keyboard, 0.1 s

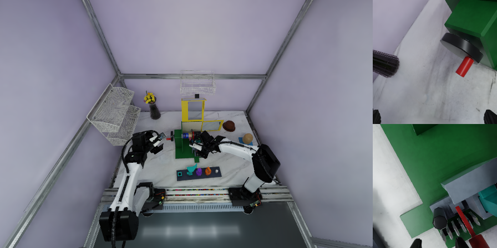R 100 815 381, -34 93 15, 42 1 91, 27. L -184 682 419, 30 54 78, 59 54 -60, 93. Camera 892, 1 78 62, 100 -1 0

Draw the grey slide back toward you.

L> d1
